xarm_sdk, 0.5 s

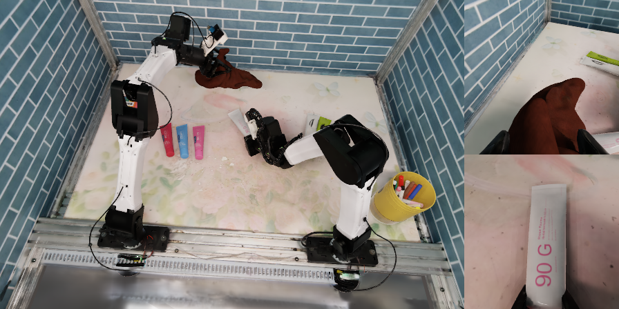R 382 -28 15, 66 41 -63, 53 -85 1, 26. L 563 75 191, 29 -85 -44, -94 -33 3, 59. Camera -180 18 830, 51 2 -86, 6 -100 2
right.set_servo_cartesian([382.2, -27.7, 15.1, 179.0, -51.2, 33.0])
right.set_gripper_position(242)
left.set_servo_cartesian([562.6, 75.0, 191.1, 176.7, -63.8, -67.5])
left.set_gripper_position(537)

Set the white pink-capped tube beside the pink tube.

right.set_servo_cartesian([367.4, -30.4, 55.5, 179.6, -49.7, 29.5])
right.set_gripper_position(90)
left.set_servo_cartesian([557.9, 72.5, 192.8, 176.7, -63.8, -67.4])
left.set_gripper_position(287)
